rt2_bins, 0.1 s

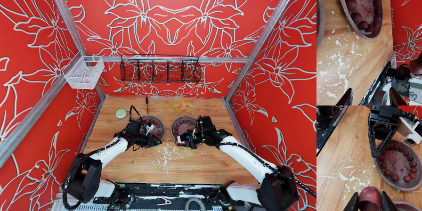R 235 -56 181, 5 83 -55, 95 14 28, 29. L 251 61 130, 7 -86 -50, -17 -50 85, 51. Camera -92 60 861, 66 0 -75, 1 -100 1

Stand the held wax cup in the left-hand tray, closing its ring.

0 129 132 126 140 131 129 194 126 127 128 117 129 129 120
